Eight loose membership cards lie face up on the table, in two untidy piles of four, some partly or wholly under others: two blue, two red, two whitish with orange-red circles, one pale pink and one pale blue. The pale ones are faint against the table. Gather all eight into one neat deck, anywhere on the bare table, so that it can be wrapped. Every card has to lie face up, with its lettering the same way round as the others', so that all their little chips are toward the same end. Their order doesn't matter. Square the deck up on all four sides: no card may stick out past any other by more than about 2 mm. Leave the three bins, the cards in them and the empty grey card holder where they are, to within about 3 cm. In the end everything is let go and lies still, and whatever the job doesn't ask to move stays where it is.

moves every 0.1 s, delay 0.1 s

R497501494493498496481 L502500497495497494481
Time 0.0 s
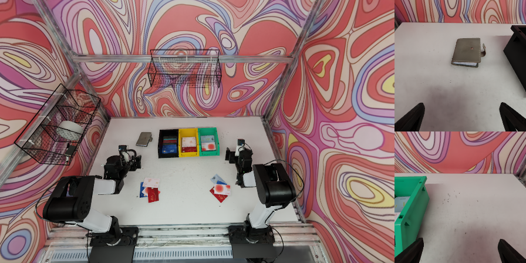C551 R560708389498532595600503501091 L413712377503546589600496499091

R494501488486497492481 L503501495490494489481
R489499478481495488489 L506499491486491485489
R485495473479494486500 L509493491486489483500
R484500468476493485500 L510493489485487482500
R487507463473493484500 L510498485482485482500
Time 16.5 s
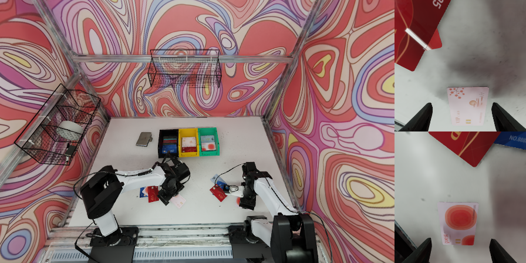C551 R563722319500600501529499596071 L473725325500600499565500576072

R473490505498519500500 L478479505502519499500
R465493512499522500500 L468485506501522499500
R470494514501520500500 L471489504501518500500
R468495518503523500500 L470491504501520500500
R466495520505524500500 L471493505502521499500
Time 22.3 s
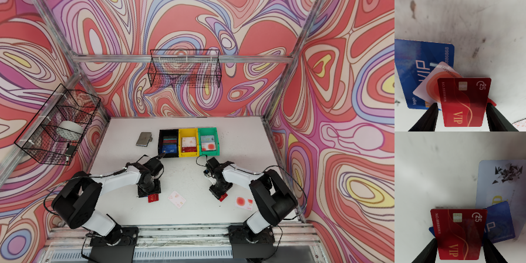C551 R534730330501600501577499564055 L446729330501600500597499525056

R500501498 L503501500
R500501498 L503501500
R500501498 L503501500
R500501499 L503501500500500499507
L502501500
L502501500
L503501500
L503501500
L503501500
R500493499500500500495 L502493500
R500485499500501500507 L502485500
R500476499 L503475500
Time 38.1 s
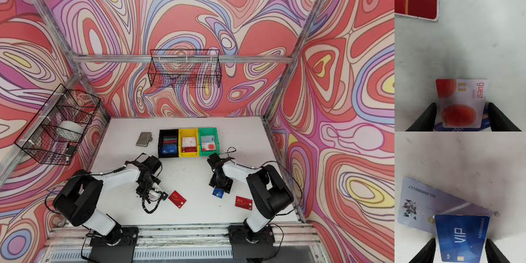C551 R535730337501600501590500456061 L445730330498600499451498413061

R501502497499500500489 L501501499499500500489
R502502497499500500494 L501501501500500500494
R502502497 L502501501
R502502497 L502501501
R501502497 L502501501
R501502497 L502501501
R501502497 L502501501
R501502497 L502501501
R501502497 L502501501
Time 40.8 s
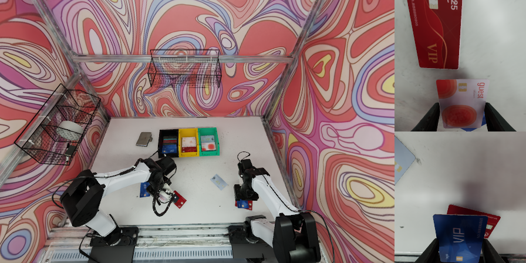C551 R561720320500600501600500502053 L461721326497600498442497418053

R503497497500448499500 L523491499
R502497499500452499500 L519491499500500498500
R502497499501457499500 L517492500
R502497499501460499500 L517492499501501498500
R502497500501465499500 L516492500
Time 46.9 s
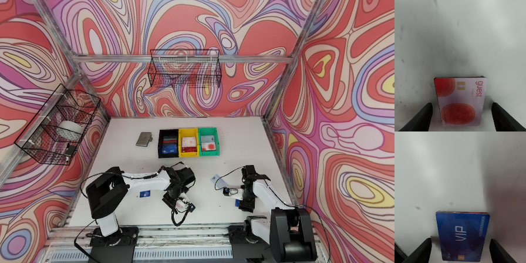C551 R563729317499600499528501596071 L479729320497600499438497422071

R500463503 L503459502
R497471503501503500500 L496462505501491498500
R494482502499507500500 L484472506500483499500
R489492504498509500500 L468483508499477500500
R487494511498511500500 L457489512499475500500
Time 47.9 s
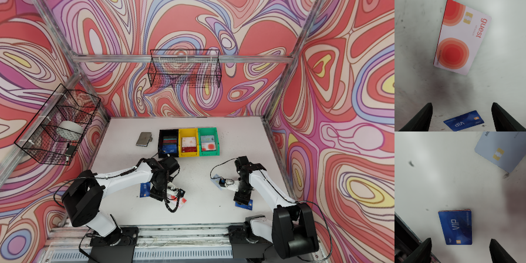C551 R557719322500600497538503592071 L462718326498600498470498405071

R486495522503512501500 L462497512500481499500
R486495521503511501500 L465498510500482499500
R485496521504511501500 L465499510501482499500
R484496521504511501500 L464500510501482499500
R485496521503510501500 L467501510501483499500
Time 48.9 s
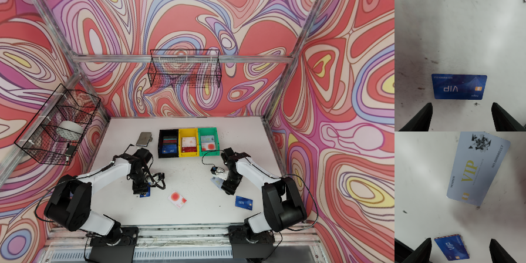C551 R546719334501600497557502582071 L437721334499600497526497404071

R479499527503514501500 L499497502502431498500
R485499521503512501500 L499497502501445499500
R487498518503510502500 L499497501501451499500
R487498516503509502500 L499497501501456499500
R486498516503508502500 L499497501501460499500
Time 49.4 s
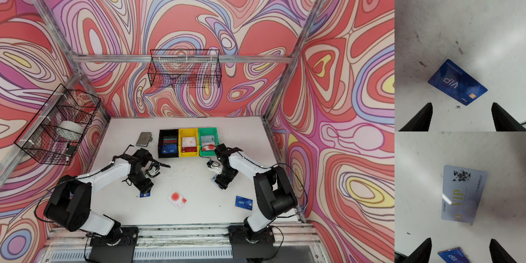C551 R541720341501600497567501574071 L437721335500600498581498442071

R487499515503507502500 L499497501501465499500
R489498514503506502500 L499497501501471499500
R489498513503507502500 L499497501501466499500
R488499514503507502500 L499497501501459499500
R488499514503508502500 L499497501501453499500
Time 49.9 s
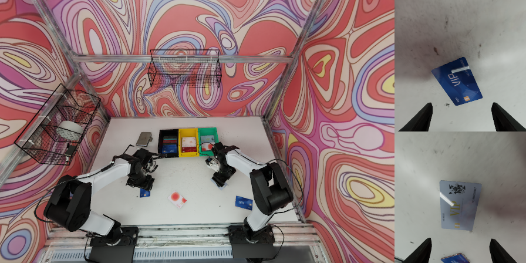C551 R538721343501600498572501570071 L437721335501600498598499479071

R490499512503507502500 L499497500501464499500
R492498510503505502500 L499497500501477499500
R494497509503503502500 L499497500501487499500
R494497508502502501500 L499497500501493498500
R494497508502502501500 L499497500501496498500
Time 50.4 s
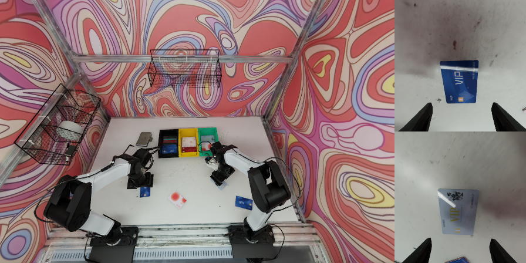C551 R537722345501600498575500566071 L436721335501600499599499513071

R494497508502502501500 L499497500
R496497505 L499498500
R498499503
R499500502
hold
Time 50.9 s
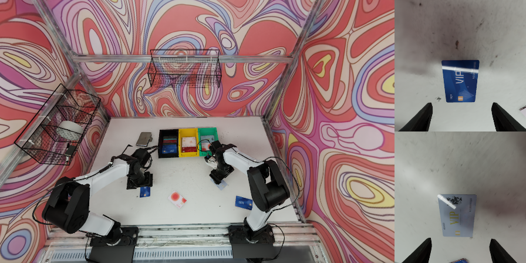C551 R535721346501600499576500565071 L436720335502600500599498516071

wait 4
R499507499 L499507501
R497513499 L498513502
R498513498 L499513502
R499516496500501500500 L500515503
R501516493 L500516503
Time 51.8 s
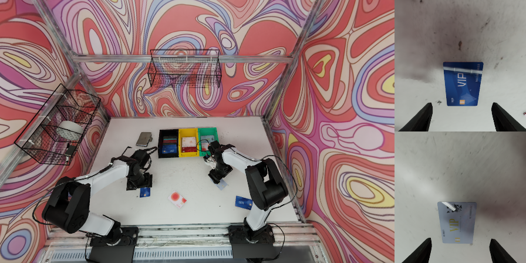C551 R534723348500600501576499565071 L435722335502600501599497517071

R502517492 L500517502
R502515493 L500514502
R502514494 L501513502
R502514494 L500513502
R503513493 L500512501
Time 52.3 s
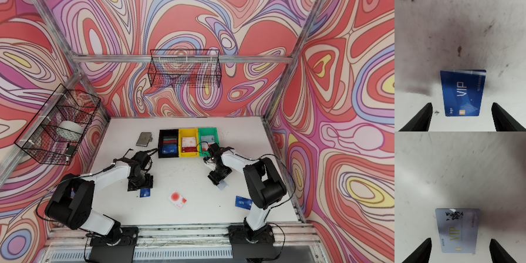C551 R534727348500600502577499564071 L435727336503600501599497517071

R503512493 L500511501
R503512493 L501510501
R503510493 L500508500
R504508492 L500507499
R504506492 L500506499
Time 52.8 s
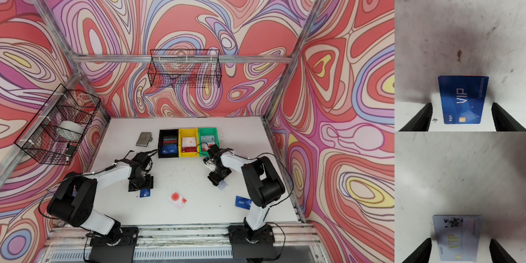C551 R533729348500600502577499564071 L435729336503600502599497517071

R504506492 L500505499
R504506491 L500505498
R504506491 L500505498
R503505493 L500504498
R502502495 L500503499
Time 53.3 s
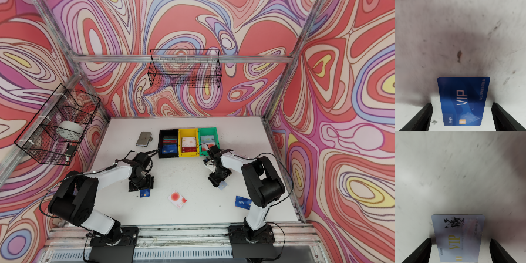C551 R534730347500600501577499564071 L435730336502600501599498516071

R502502496
R502502496
R502502496498500500479 L500502500500501500479
R502503496498500500479 L500502500500501500479
R502502497499500499488 L501502500500500500488
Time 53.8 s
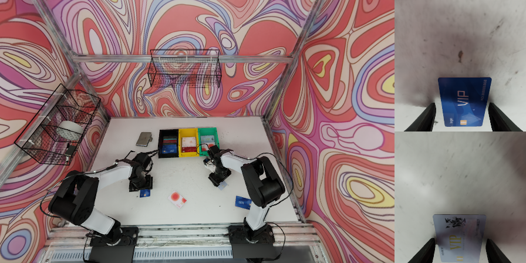C551 R534730347499600501577500564058 L435730336502600501599498516058

R502502497
R503502498 L501502500
R503502498 L501502500
R502502498
R502502498
R502502498
R502502498
R502502498
R502502498
R502494498499500499495 L501494500500500500495
R502486498499500499507 L501485500500500500507
R502476498 L501476500
R502467499 L502466501
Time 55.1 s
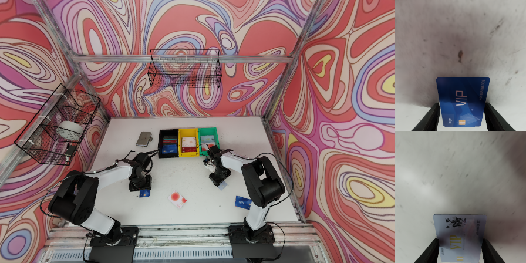C551 R534730346500600499577500564053 L435730335502600500599498516053

R505466498502494501500 L511466501502493499500
R509470497504489502500 L519471498502486499500
R518478486503485501500 L530479491500481500500
R526485478502484500500 L538482488500478500500
R526489478501485499500 L535484491501479500500
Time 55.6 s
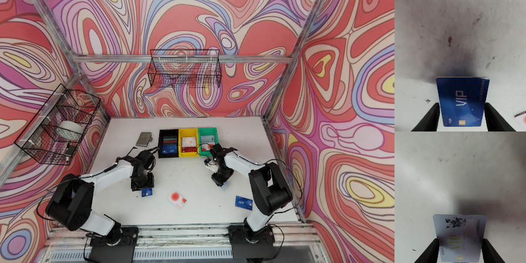C551 R537723342500600499571501571053 L441723334502600500597498524053

R525490480502485500500 L535487492501477500500
R525490481502484500500 L536490491500476500500
R524492482502485500500 L533490492500478500500
R525492481502484500500 L536490491500478500500
R526492479502483500500 L537490491500476500500
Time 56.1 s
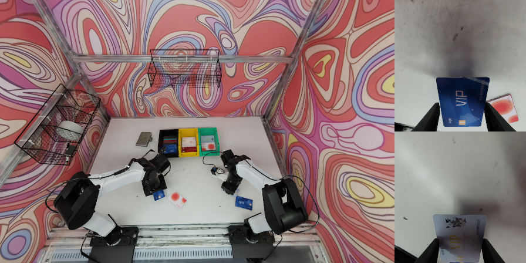C551 R547721332499600499559501581053 L456721329503600500590497543053

R523493480502485499500 L534490491500479500500
R521493481501485499500 L532491491500480500500
R519494484501486499500 L528491492500480500500
R520496485500487499500 L526491493500482500500
R517496486501488499500 L522491493500485500500
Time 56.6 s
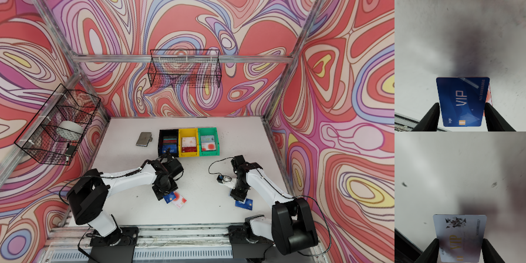C551 R555720324499600500547501588053 L469721326503600501579497561053

R514495489501490499500 L517491495500487501500
R511495491501490499500 L514491495500488501500
R509495493500491499500 L512492496500488501500
R509496493500491499500 L510492496500489501500
R509497493500491499500 L509492496500489501500
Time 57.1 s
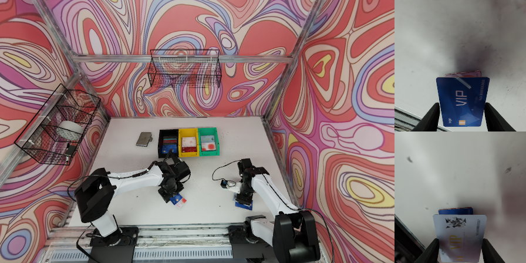C551 R559720320499600500538500593053 L475720324503600501570497571053

R509496493500491499500 L510492496500490501500
R508496493500492499500 L510491496500490501500
R506496495500494499500 L507491497500493501500
R504496496500496499500 L503491498500495501500
R503496498500497499500 L501492499500497501500
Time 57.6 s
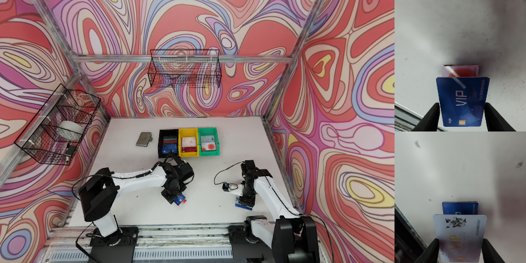C551 R561720318498600500531501595053 L478720323503600501563497577053

R503496499 L501492499
R503496499 L501492499
R503496499 L501492499
R503497500 L501493499
R502497501 L500496498
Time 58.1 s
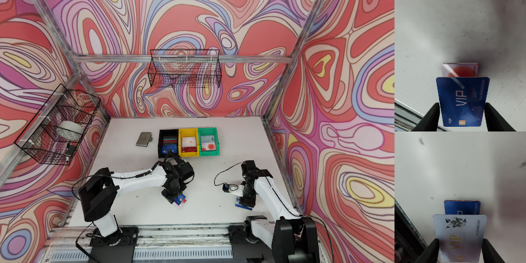C551 R562720318499600499529501596053 L478719323503600501562497579053

R501498501 L499497499
R501498502
R500498503
R500498503
R500498503
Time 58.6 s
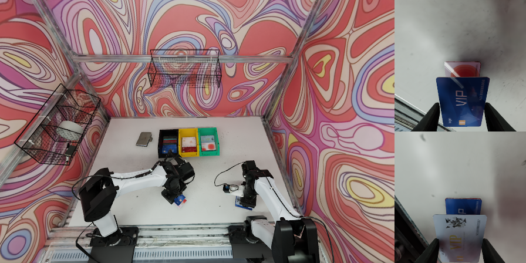C551 R562719317499600499529501596053 L478719323501600501562499579053

R500498503
R500499502
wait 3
R501507501 L501507500
R502514500 L501513499
R502514500 L501514499
R501518497 L498519497
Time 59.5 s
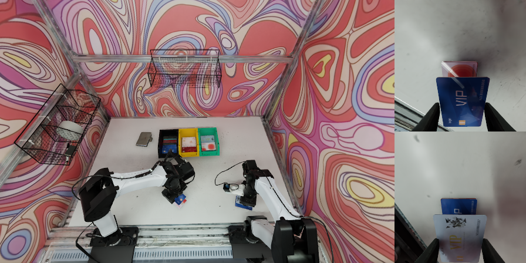C551 R563720319499600501529500596053 L479719324503600502562497579053

R501518497 L496521496
R501519497 L496523495
R501517496 L496522495
R500515497 L496521495
R500515497 L496520496
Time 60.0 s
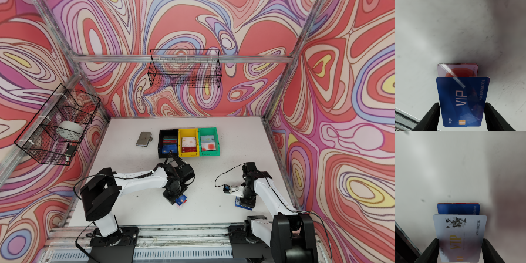C551 R563724318499600500529500596053 L479722323504600503562496579053

R500514496 L495519496
R500513496 L495518496
R500512496 L494518496
R499511495 L494516495498499503500
R499509494 L494515495498499503500
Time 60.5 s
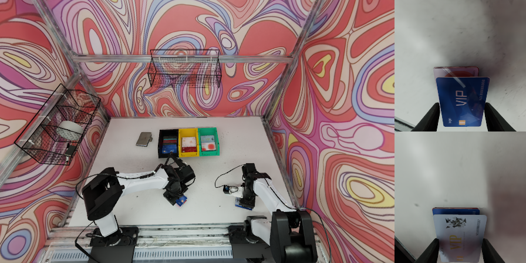C551 R563727319499600501529499596053 L480725324504600503562495579053

R499508494 L493513495498500503500
R499507494 L493512495498500503500
R500507494 L493512495498500503500
R499507493 L493512495498500503500
R499506494 L494511495
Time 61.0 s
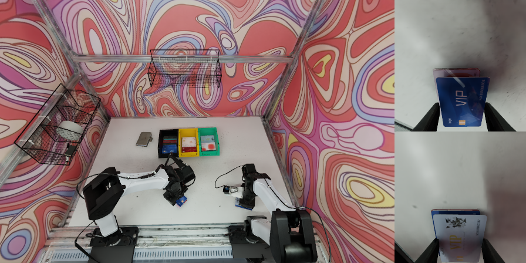C551 R563728319499600501529499596053 L479726323503600502561496579053

R499503497 L497506497
L500502499
hold
hold
hold
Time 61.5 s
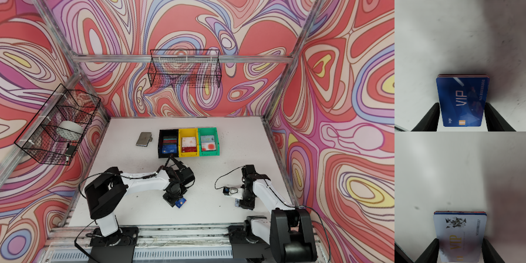C551 R563729318499600500529500596053 L478728322502600501562498579053

hold
R500500499500500500519 L500500500500500500519
R500500499500500500519 L500500500500500500519
R500502499500500500512 L500500500500500500512
R500504499
R500505500
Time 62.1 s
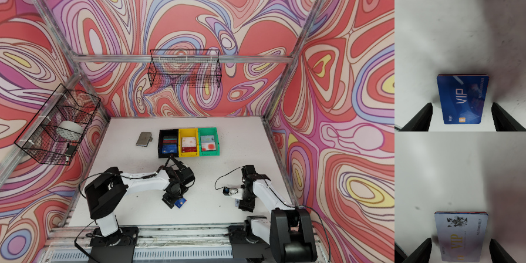C551 R563729317499600500529501596071 L478728322502600501561498579071

R500505501
R500503502
R500502502
R500502502
R500502501
R500502501
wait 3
R500502501501500500478
R500502501501500500478
